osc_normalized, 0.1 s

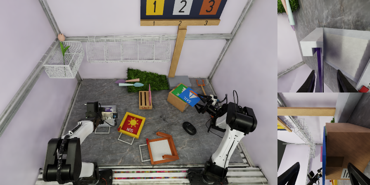R 444 -346 107, 76 65 0, 0 0 -100, 91. L 363 302 88, 69 -2 -72, -72 3 -69, 41. Camera -117 64 877, 63 -1 -77, -1 -100 0

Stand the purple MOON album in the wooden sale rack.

[0.000, 0.000, 0.000, 0.000, 0.000, 0.000, -0.99, -0.004, 0.000, 0.000, 0.000, 0.000, 0.000, 0.08]
